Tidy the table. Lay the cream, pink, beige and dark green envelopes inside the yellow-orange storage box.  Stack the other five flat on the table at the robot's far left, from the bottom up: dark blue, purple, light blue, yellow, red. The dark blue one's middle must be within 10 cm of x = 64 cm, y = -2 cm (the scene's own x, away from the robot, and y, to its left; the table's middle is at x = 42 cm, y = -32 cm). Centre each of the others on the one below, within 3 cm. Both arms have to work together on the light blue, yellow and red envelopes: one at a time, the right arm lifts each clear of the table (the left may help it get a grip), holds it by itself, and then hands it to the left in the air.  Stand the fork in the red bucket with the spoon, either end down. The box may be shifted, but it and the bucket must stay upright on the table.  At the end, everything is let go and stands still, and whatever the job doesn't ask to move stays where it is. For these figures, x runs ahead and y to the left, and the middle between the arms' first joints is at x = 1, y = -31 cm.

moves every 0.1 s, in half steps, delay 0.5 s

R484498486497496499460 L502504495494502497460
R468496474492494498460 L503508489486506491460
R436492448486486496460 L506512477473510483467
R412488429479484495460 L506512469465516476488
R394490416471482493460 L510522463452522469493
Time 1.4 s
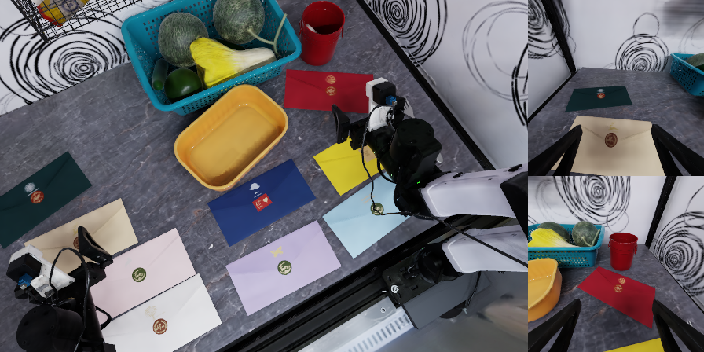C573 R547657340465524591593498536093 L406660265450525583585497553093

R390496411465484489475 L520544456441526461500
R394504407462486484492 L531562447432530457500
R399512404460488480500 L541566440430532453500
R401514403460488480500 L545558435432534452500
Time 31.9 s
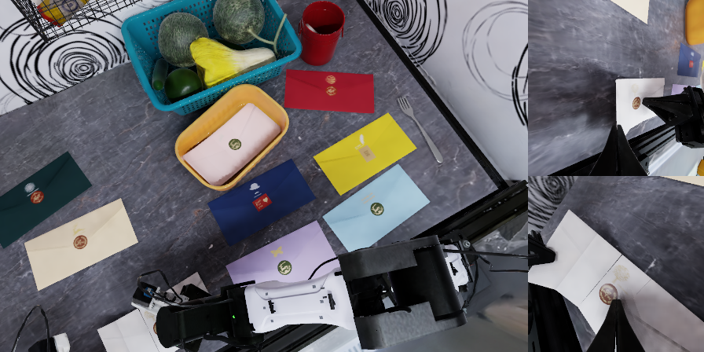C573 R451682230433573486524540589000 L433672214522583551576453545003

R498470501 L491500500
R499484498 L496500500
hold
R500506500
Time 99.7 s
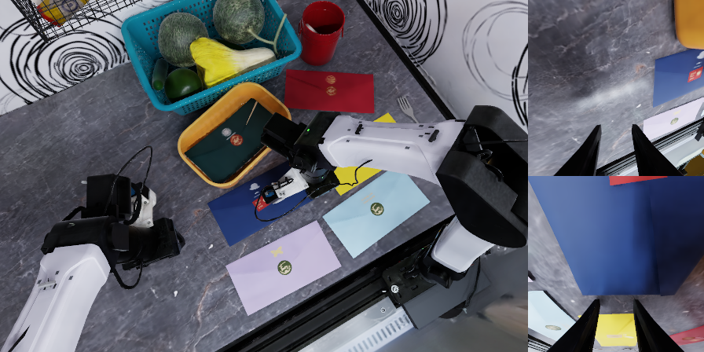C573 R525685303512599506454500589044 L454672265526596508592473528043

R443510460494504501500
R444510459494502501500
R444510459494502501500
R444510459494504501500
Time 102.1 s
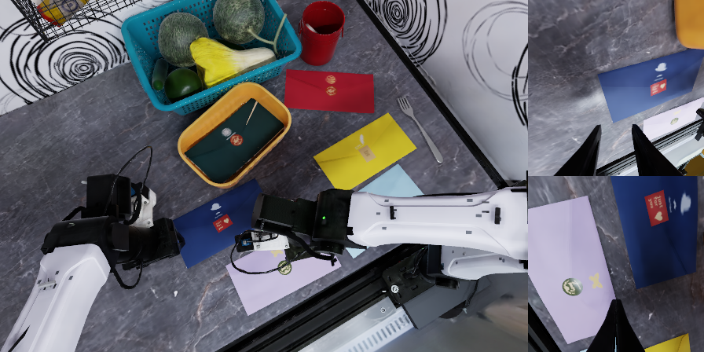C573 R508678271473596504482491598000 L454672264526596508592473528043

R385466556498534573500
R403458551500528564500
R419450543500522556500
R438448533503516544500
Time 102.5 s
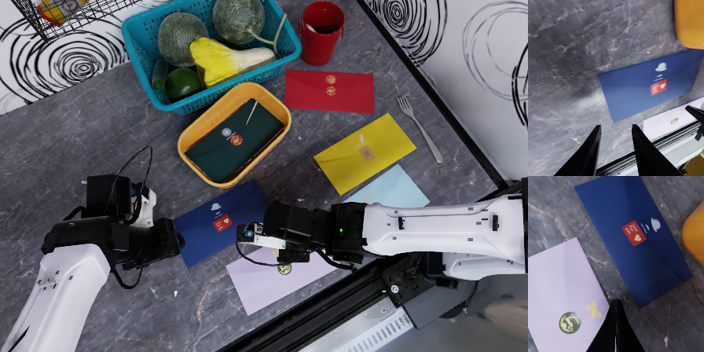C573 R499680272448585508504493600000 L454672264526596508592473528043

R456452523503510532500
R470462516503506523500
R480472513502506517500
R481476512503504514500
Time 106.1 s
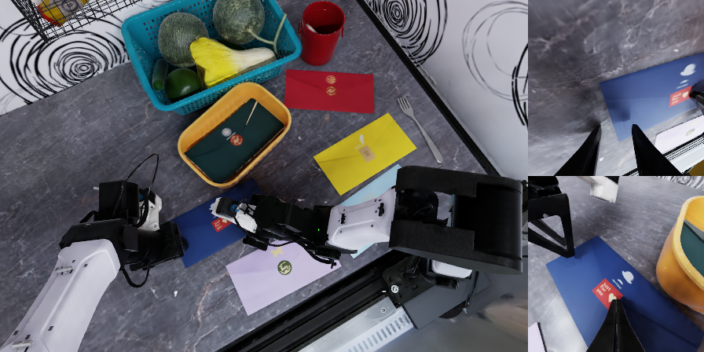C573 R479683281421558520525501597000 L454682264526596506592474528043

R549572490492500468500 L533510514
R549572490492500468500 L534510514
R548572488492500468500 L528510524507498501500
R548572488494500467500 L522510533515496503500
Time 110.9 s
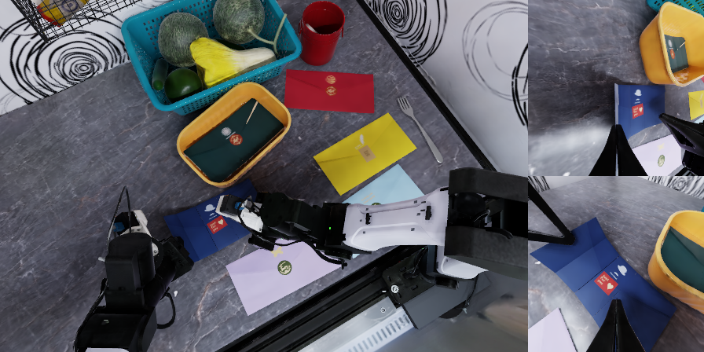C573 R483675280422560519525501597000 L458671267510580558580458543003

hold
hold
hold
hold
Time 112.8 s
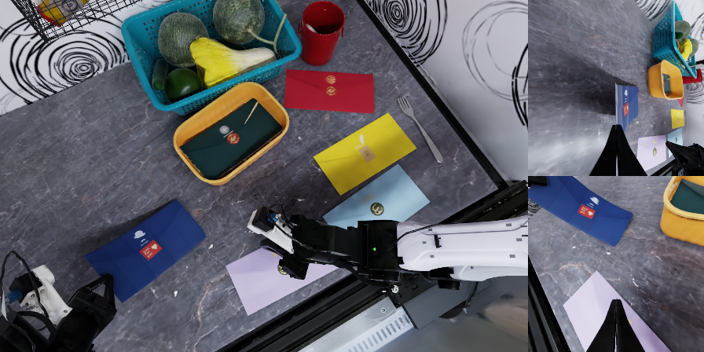C573 R500671265428569508535526590000 L429658248504570571563443553003

R521522493493502488500 L429440653523496479498
R519518492496502488500 L427438661524494481498
R517516493497500490500 L422438661523492479498
R513514495497500490500 L420442660522490477498
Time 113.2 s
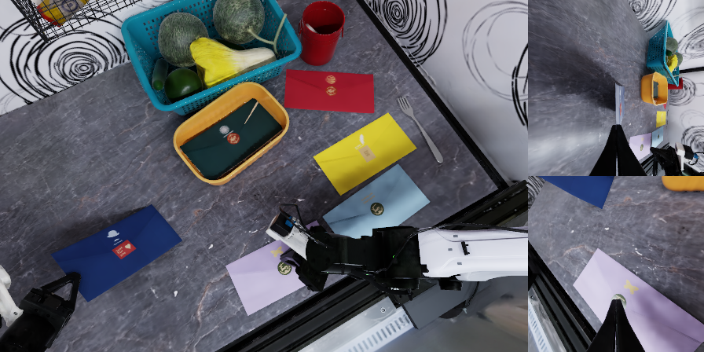C573 R508674259435576502544535583000 L417652252513566574554433551003

R510510497499500494500 L423444658520490478498
R506506499 L427458649517492477498
R502504499 L430472637516494478498
L435514600510498481498
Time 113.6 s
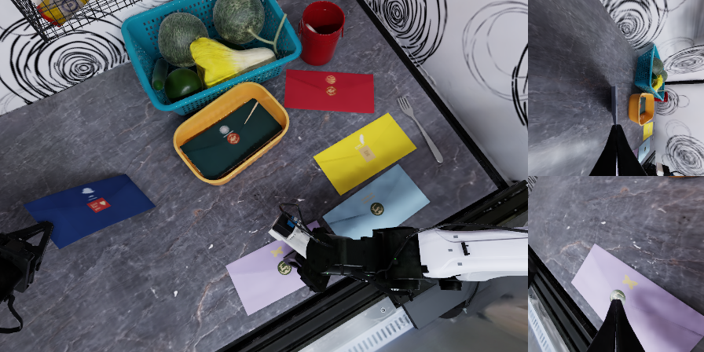C573 R510675259437578502546536581000 L405646275515560579547426547003

L441552568504500486498
L460578530496502493498
L468584508494504501498
L470580491491504509498
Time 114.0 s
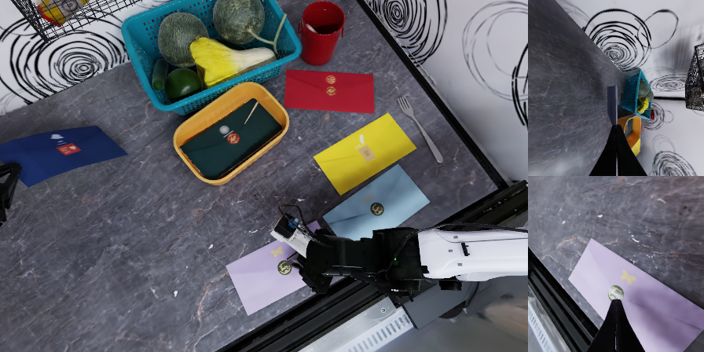C573 R512677258439580501547535581000 L390640299514552584539419543003

L466578482490504515498
L465590478484502517498
L468606474482502517498
L471618470479502516498
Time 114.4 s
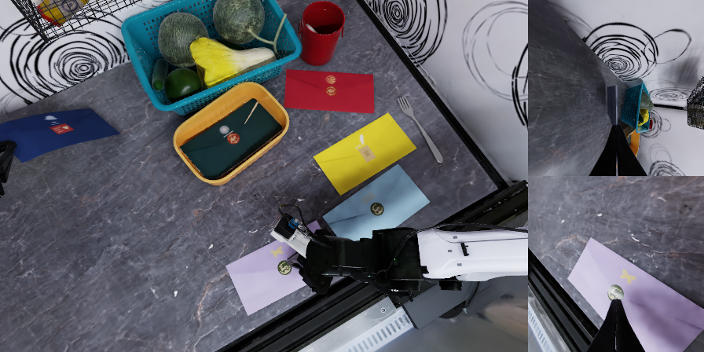C573 R512677258440580501547535581000 L382649310515552584534417545003

L472620469479502516498
L472608472481502515498
L473592476482502514498
L480564483489502510498
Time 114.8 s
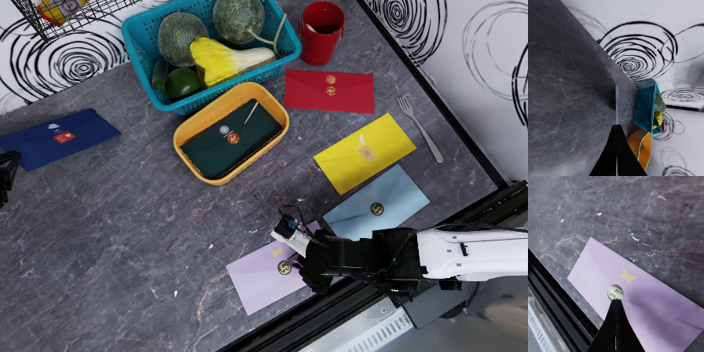C573 R512677258440580501547535581000 L379656308512556582539421548003

L485542488494502506498
L488530490496502502530
L490526489497500499530
L488524486499500498521
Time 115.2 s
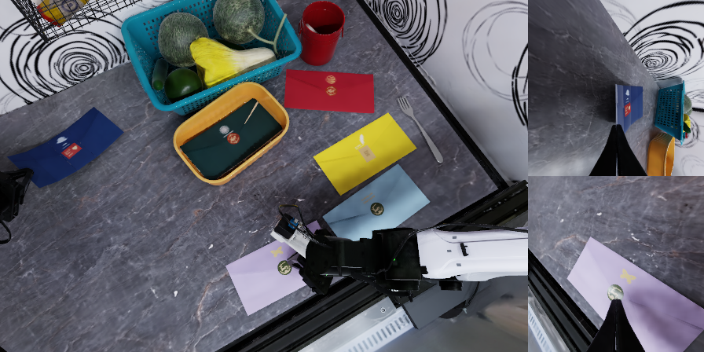C573 R512677258440580501547535581000 L376672304507566575546431556003

L490522485
L491512475
L492498468
L497476461501502497540
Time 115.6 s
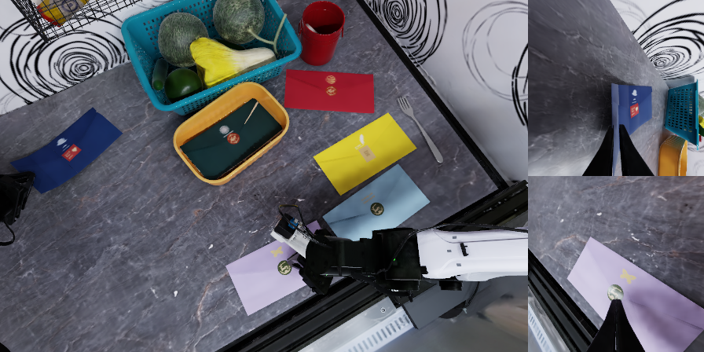C573 R512677258440580501547535581000 L374676303505568573549435557020

L501446459502502499540
L513408464504504500540
L522390468504504500523
L526404473503504496514
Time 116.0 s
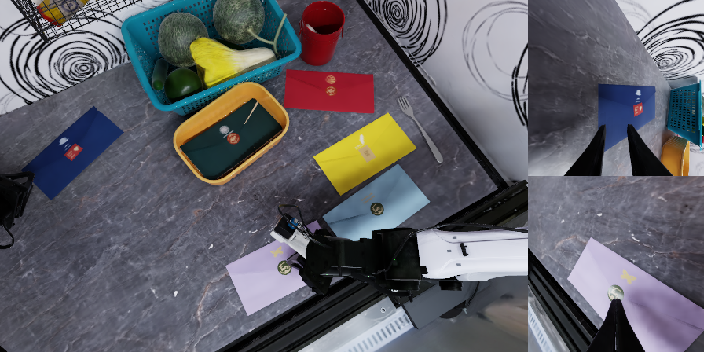C573 R512677258440580501547535581000 L373677300504569572549435559031

L529424473502504495500
L525462480498504492500
L519488485497504490500
L515498490498504492500
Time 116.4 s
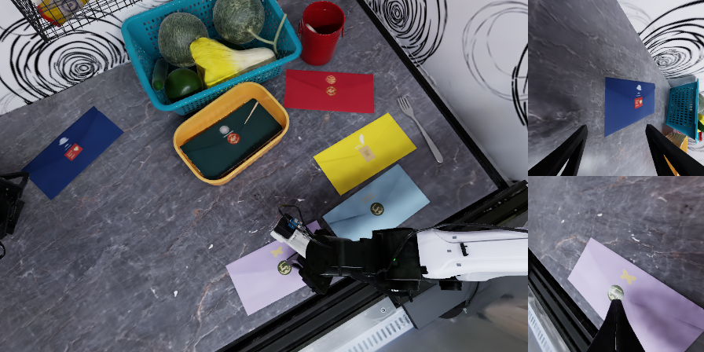C573 R512677258440580501547535581000 L373671295503569572549436559084

L511496492501504493500
L509494495502504495500
L509494495502504495500
L507494496502504495500
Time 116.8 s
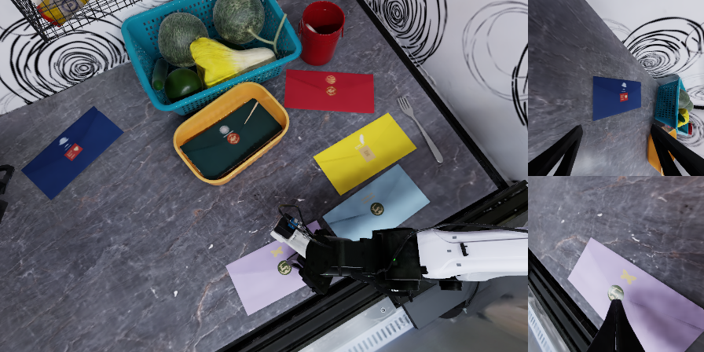C573 R512677258440580501547535581000 L375660293502568573550436558092

L505492497
L501492497
L497492499
L496492502
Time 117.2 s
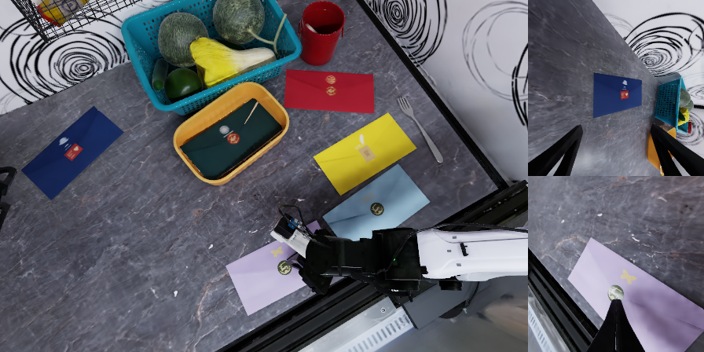C573 R512677258440580501547535581000 L376660292504569572549436559092

L497492504
L497492504
L497492504
L497492504
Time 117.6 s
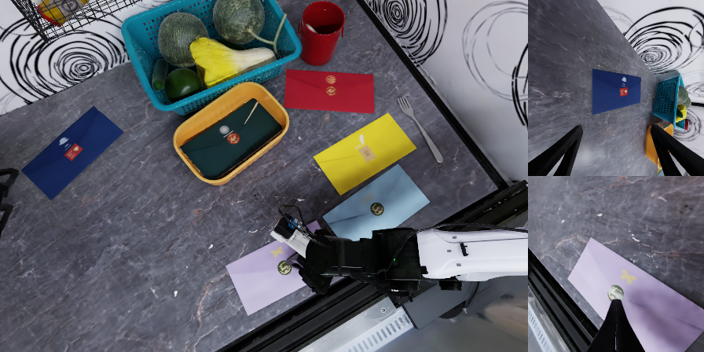C573 R512677258440580501547535581000 L377660291507569572548435558092

L497494504
L497494504
L496494502
L498496501
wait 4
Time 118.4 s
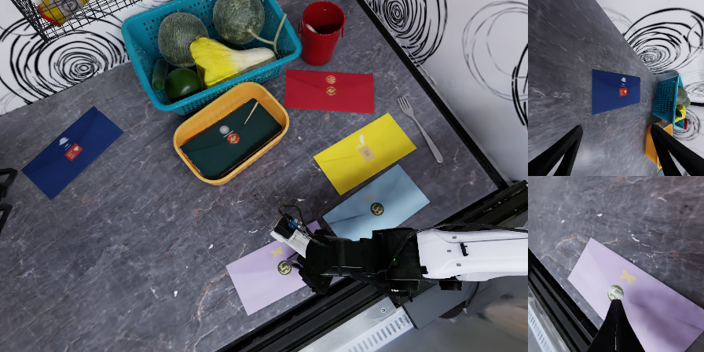C573 R512677258440580501547535581000 L377660291507569572548434558092

L518506491498502501460
L533510480495506503460
L569522459490512503468
L595532445487518505489
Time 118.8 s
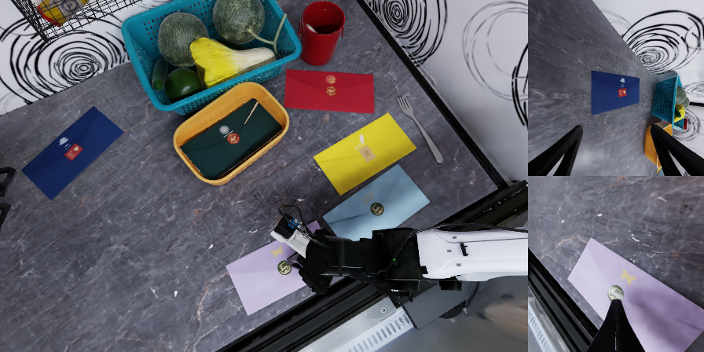C573 R512677258440580501547535581000 L377659292506568573549434558092

L622544431480524506494
L634546429479528507500
L639548424477530508500
L639552417475528509500
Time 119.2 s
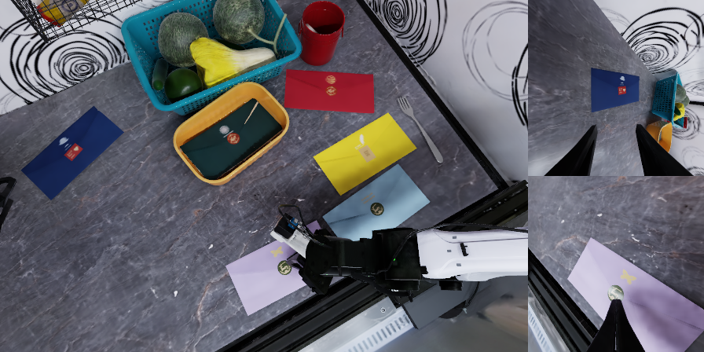C573 R512677258440580501547535581000 L379658289507569572549435558051

L640554414474528507500
L640556414472528508500
L639552417470530507500
L641552416468530508500
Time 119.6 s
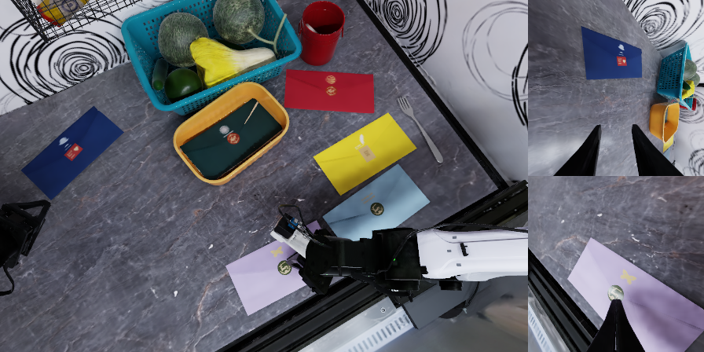C573 R512677258440580501547535581000 L397661279513574566557440556043

L642548418468530508500
L643548415465528507500
L642544418461526507500
L641542421459524508500
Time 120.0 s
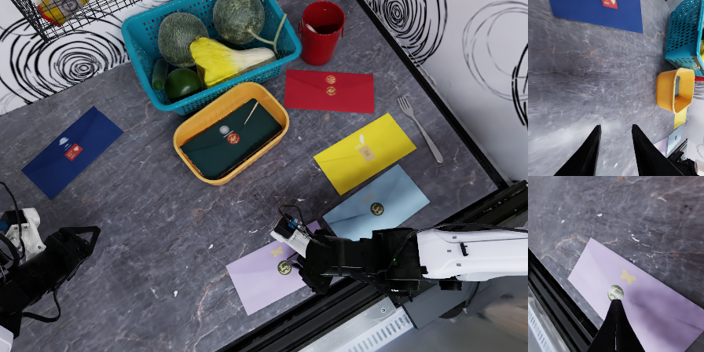C573 R512677258440580501547535581000 L420665267520580557568447550043

L640540422458524511500
L635540422456524512500
L620536427457518514500
L605532438460514514500
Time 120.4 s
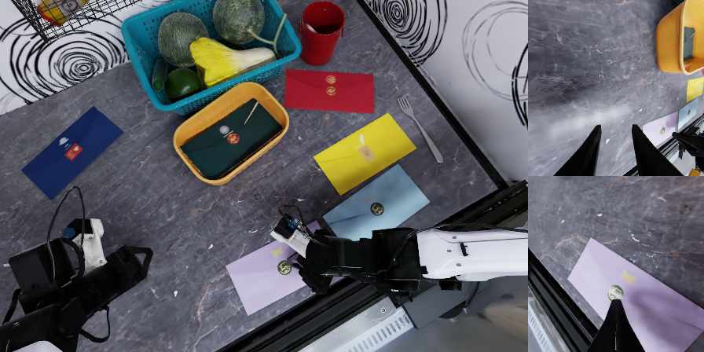C573 R512677258440580501547535581000 L445668257527586544580455539043

L573528454467506515500
L549526465473502514500
L517526473478496514500
L499524480483494511500
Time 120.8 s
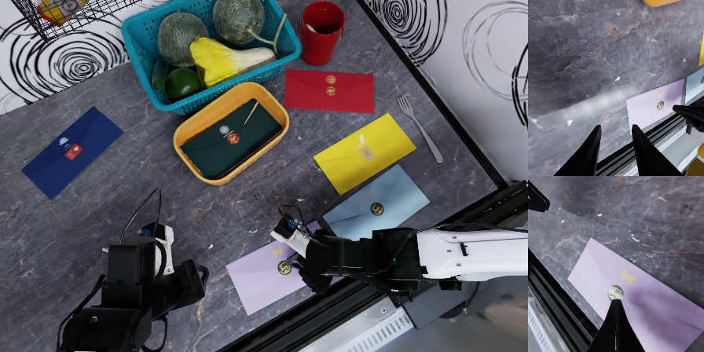C573 R512677258440580501547535581000 L471669248532592525589462525043

L489524483485494510500
L489524483487494509500
L489524483487496509500
L490524485487496509500
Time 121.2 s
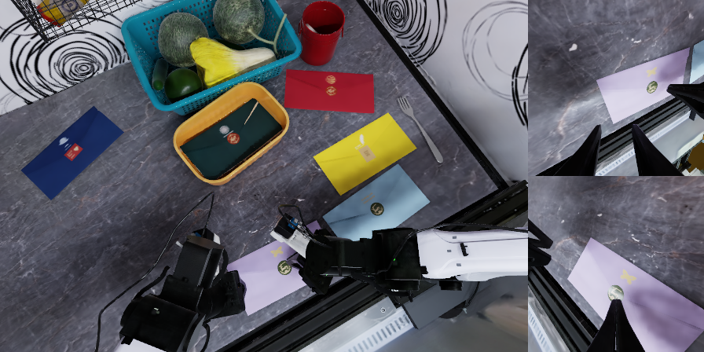C573 R512677258440580501547535581000 L486670243531594512592467519043

L491520487489498508500
L494512492494498506500
L498504496
hold
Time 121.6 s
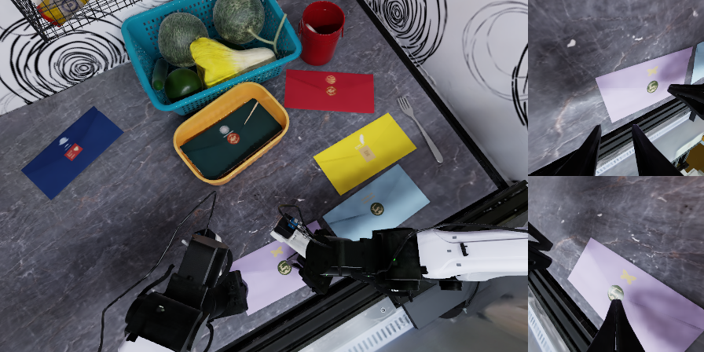C573 R512677258440580501547535581000 L486670243530595511592468521043

hold
hold
hold
R493514499 L499518498
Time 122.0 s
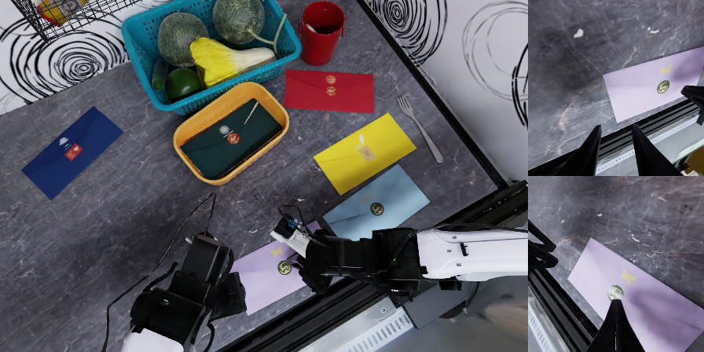C573 R512677258440580501547535581000 L485673241527596506593473524043

R486530496 L496534497
R486526496 L495546496
R492514498 L495552496
R496508500 L497544499500502500500
R500516500 L498538501
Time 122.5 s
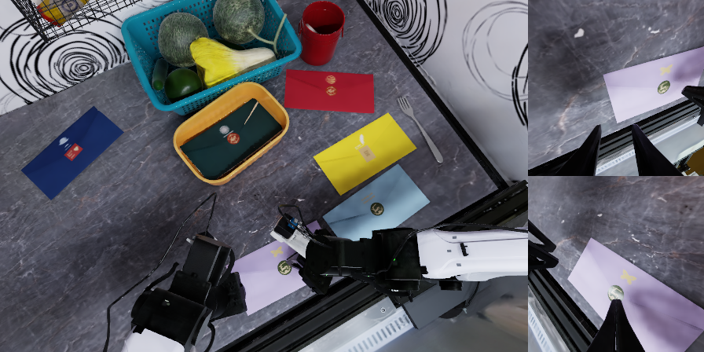C573 R511677258440580501547535581000 L485673241526596506593473524043

R505524502 L495532498501502502500
R512526501 L491530491
R537544501498500488500 L494522492
R561564499498500474500 L496516493
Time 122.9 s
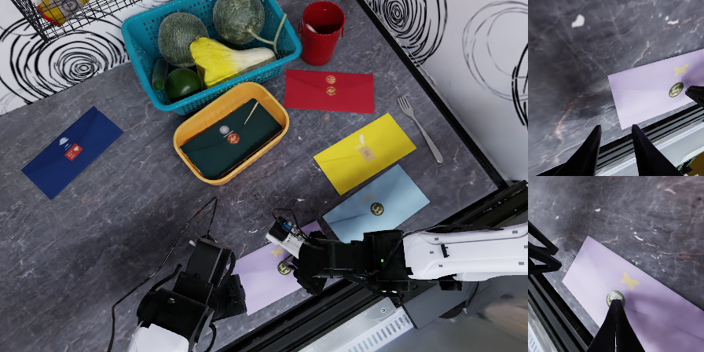C573 R509680257440580501547534582000 L484678240526597505593474525043

R559560500499500476500 L499512498
R549546499498500479500 L502512499
R552546500498500479500 L506512503
R552546500497500477500 L514512506
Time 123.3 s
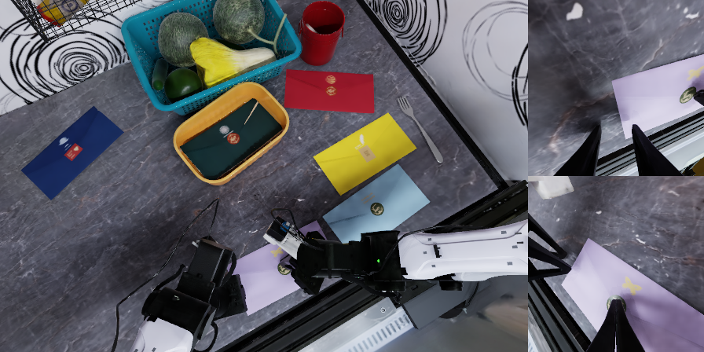C573 R508682258439579501546535582000 L484682240525597504593475525043

R554546499497500477500 L522512511
R554546499497500477500 L525512514
R500500500500500500500 L500500500
L500500500500500500500
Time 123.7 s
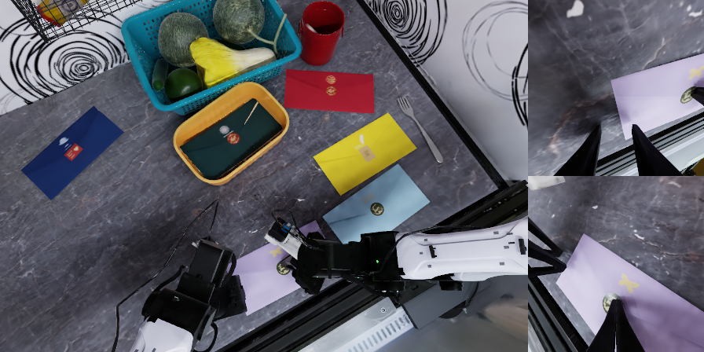C573 R509684257440580501547534582000 L484682240525597504593475525043

L495502496
R504502503 L497502495
R504502503 L495500496
R506488503 L495498496
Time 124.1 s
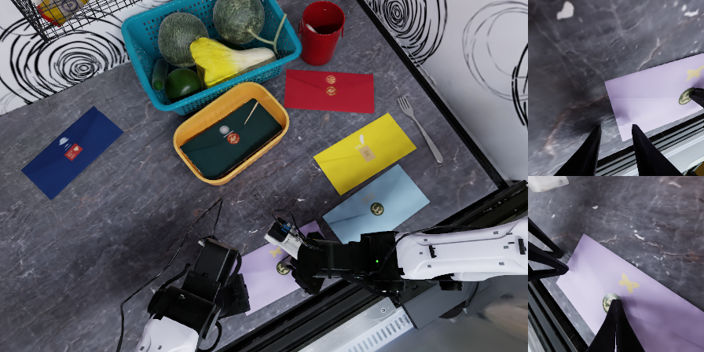C573 R509684257440580501547534582000 L486683241524597504594476524043

R510474502 L497494495
R516462501 L489486492
R521458500497500499500 L482476491503500496500
R523478501 L481458494504500495500
R522498499498500492500 L485446497505502493500
R518508500497500490500 L493450495502504495500
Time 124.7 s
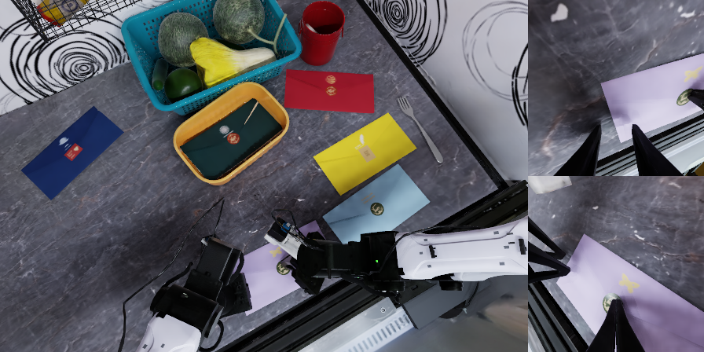C573 R509683258440580501547534582000 L486683241524597504594476524043

R512506498499500494500 L501454497500504496500
R508502498 L504468500
R504500500 L502480499
R504500498 L501486497
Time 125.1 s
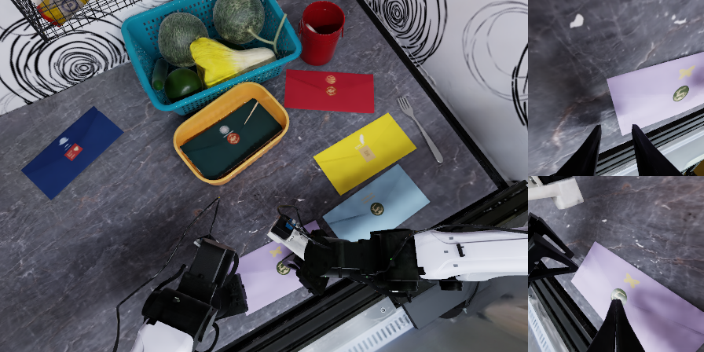C573 R510676258437578501546536581000 L484679240524597506594475524043

L502488499
L504488503502502495500
L505486504503502494500
L505488504504502495500
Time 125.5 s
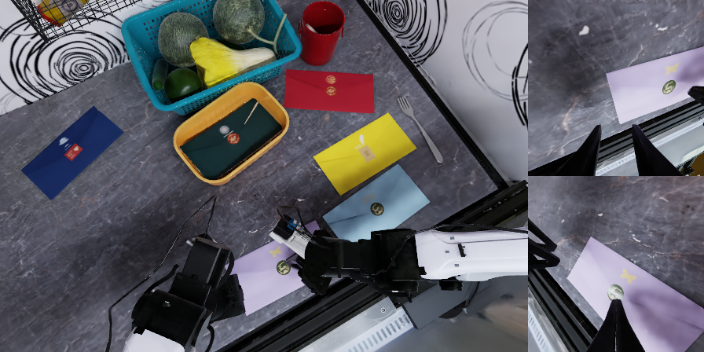C573 R511677258440580501547534581000 L484674240524597506594475524043

L502490504
L502496504
hold
hold
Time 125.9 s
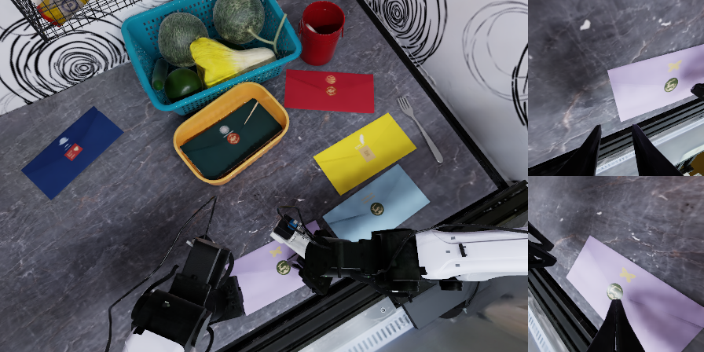C573 R512677258440580501547534581000 L484674239524597504594475524043

hold
hold
R501514506 L503510505
R503530510498504501500 L507520510
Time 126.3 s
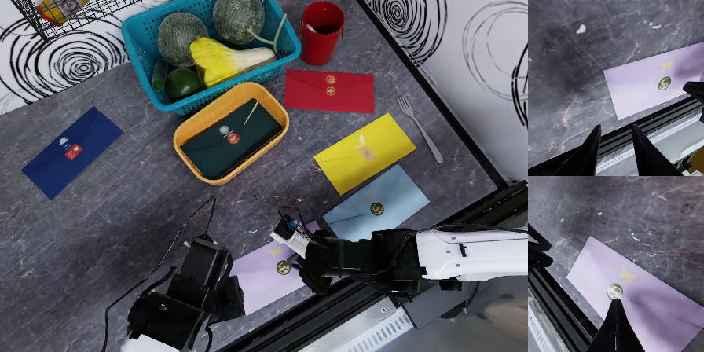C573 R512677258440580501547534581000 L484672240526596506594473523043

R505530509 L511528512
R507528505 L515534515
R504514503 L513538511
R502510504 L510544506
R505520502 L504546498
R506530503 L499548489495498503500
R508530502 L496544484493498504500
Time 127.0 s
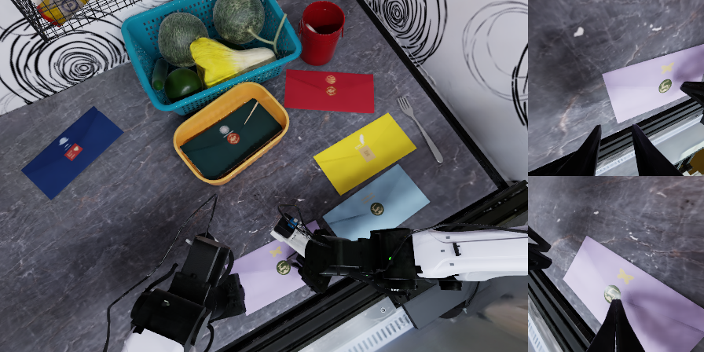C573 R512679258440580501548535581000 L484673241526596506594473522043

R505524502 L495540482493500504500
R525536500501500488500 L497532481494500506500
R550558501500500475500 L499526485496500505500
R550554501500500475500 L502522487496498505500
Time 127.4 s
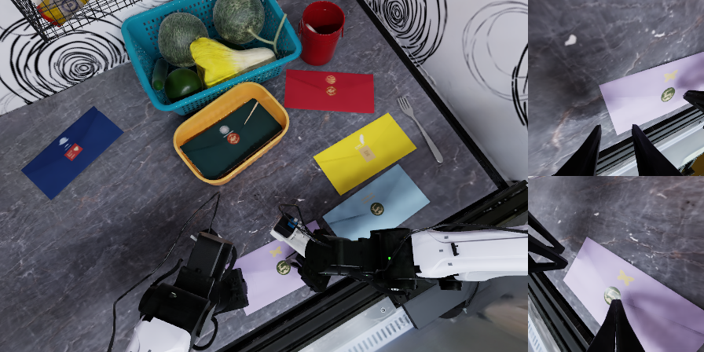C573 R511680259439579501548535580000 L485678243527596507594473522043

R547548500499500478500 L503520489496498505500
R550548501499500478500 L509520491494498506500
R552548500499500478500 L515520494494500506500
R552548500500500475500 L521516500496498505500
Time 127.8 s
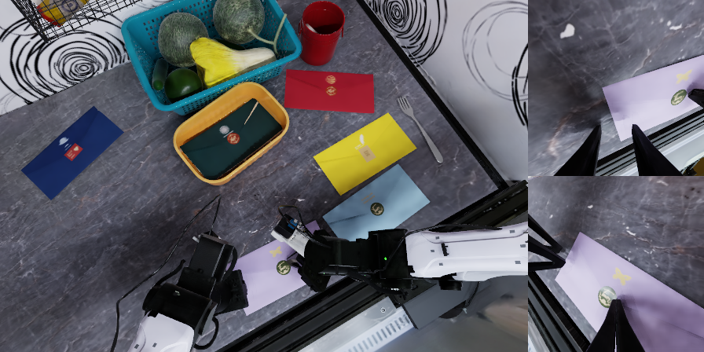C573 R512683259440580501548535580000 L485681242526596506594473523043

R552548500500500475500 L523512508
R552548500500500475500 L524512507
R552548500500500475500 L523512510
R552548500500500475500 L519512519507496505500
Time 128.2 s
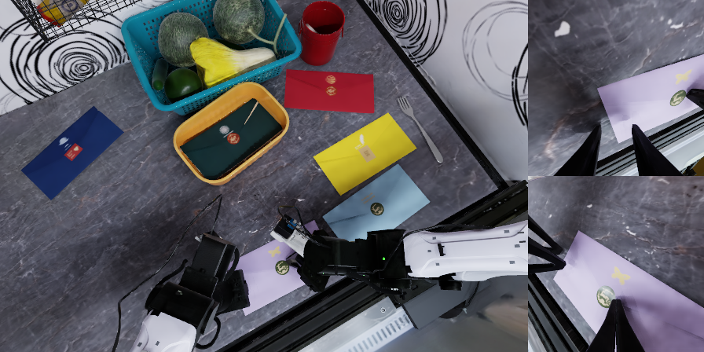C573 R512684259440580501548535580000 L486682242526596505594474523043

R552548500500500475500 L518512534515494508500
R552548500500500475500 L517508532534490509500
R552548500500500475500 L517506527549488511500
R552548500500500475500 L519502531566484508500
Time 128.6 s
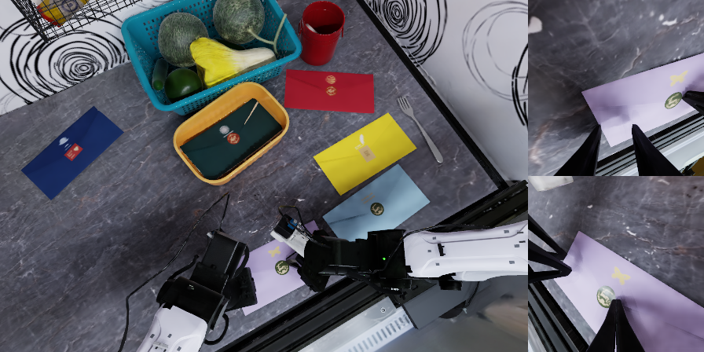C573 R512684259439579501548535580000 L489682243526597504594474523043

R552548500500500475500 L522498533571480506500
R552548500500500475500 L522494529565470499500
R552548500500500475500 L524490524559462491500
R552548500500500475500 L524482528545450483500
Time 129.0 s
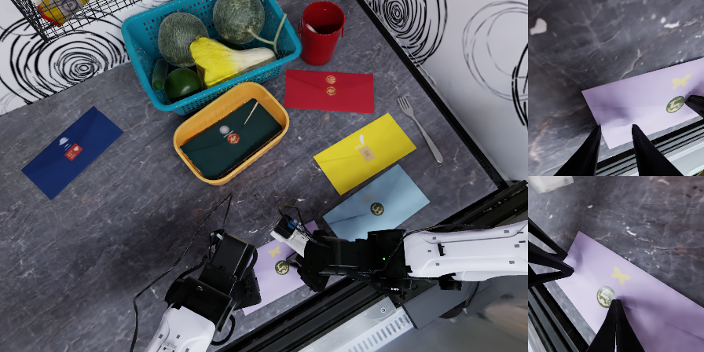C573 R512684259439579501548535580000 L490683243520598508595479524043

R552548500500500475500 L524472533535442477500
R552548500500500475500 L524466533526440473500
R552548500500500475500 L526460532525440471500
R552548500500500475500 L528458531523450474500
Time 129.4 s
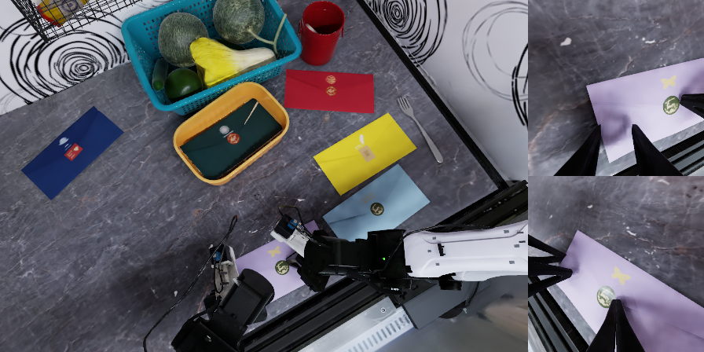C573 R512684259439579501548535580000 L490683243511593534595480523043

R552548500500500475500 L530458527522458477500
R554548499500500475500 L534462525517478482500
R554548499500500475500 L532468517512494489500
R554548499500500475500 L514476506508512494500
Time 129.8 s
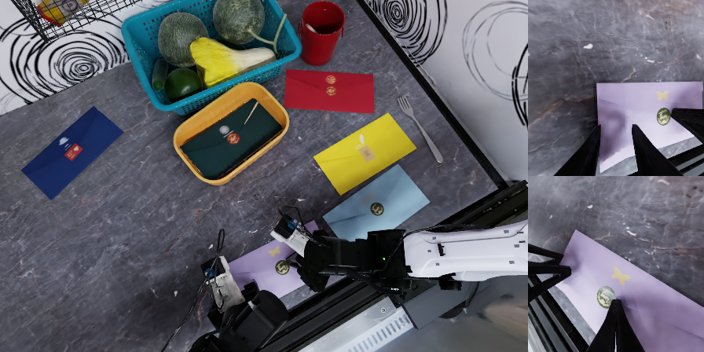C573 R512684259439579501548535580000 L491682244502586550586473543043

R554548499500500475500 L505476497507524496500
R554548499500500475500 L494478492505528497500
R554548499500500475500 L481486490504526500500
R555548501500500475500 L469506485502518504460
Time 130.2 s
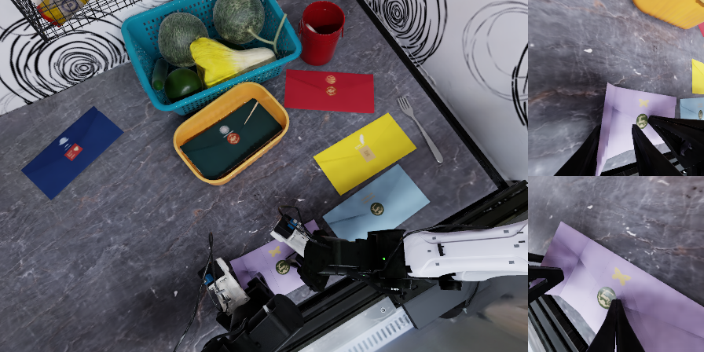C573 R512684259439579501548535580000 L495677247501583556576463554043

R550544501500500475500 L461518478502512504460
R550544501500500475500 L472516481501508502479
R552546500500500475500 L483508489
R528514501501500486500 L489504492500504504500
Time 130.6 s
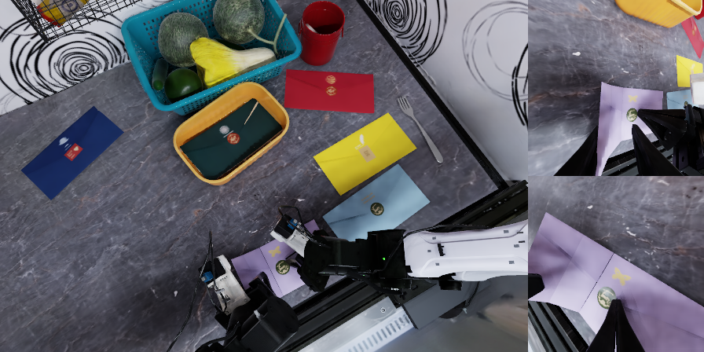C573 R511684259439579501548536580000 L496672247509581558578458546043

R504482503501500497500 L488502490499502507500
R514456501 L488504490499502507498
R522434502 L489504492499502507498
R511438503 L491506496
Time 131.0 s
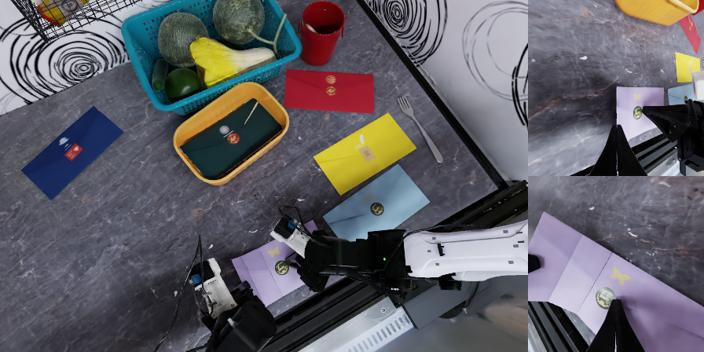C573 R511683259438579501547536580000 L492671246514580558580456541003

R505464502 L492504498
R507494501502500495500 L495504498
L495504498
R495492503 L495504498
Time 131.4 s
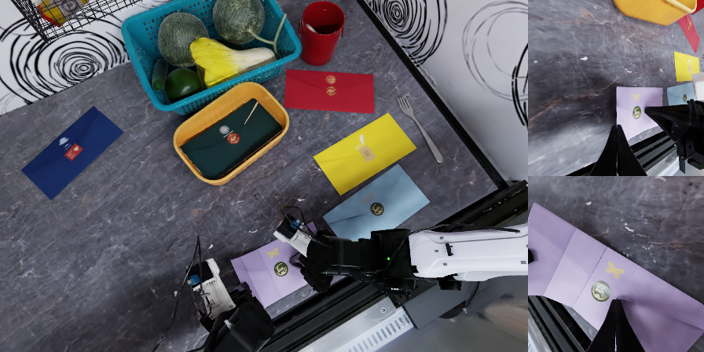C573 R513683258441581501549535580000 L491671245514580558581457540003

R490490503 L495502498
R489488501 L495504498
R489488501 L495504498
R492490502 L495504498
